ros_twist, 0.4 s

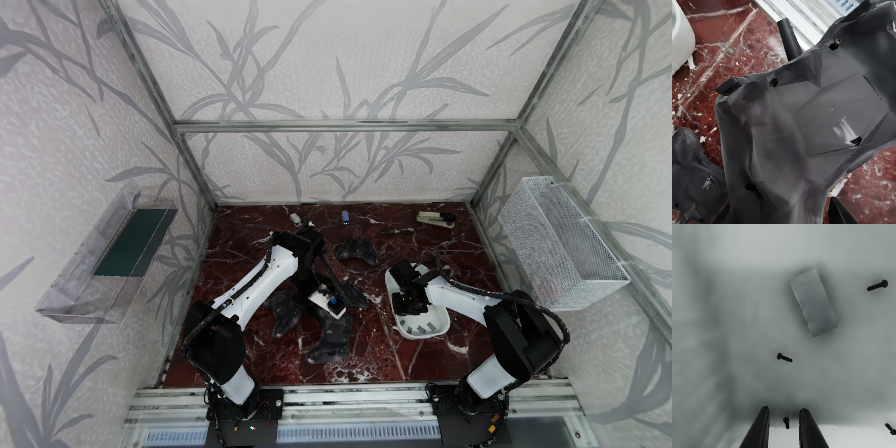R 257 -172 17, 13 1 -99, 3 -100 0, 17. L 196 86 174, -35 -40 -85, -73 68 -2, 52. Camera -82 64 912, 62 -2 -79, -2 -100 0

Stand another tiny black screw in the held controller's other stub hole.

right_twist: {linear: {x: 0.000, y: 0.001, z: 0.006}, angular: {x: 0.00, y: 0.00, z: 0.00}}
right_gripper: {position: 0.013}
left_twist: {linear: {x: 0.000, y: 0.000, z: 0.000}, angular: {x: 0.00, y: 0.00, z: 0.00}}
left_gripper: {position: 0.011}
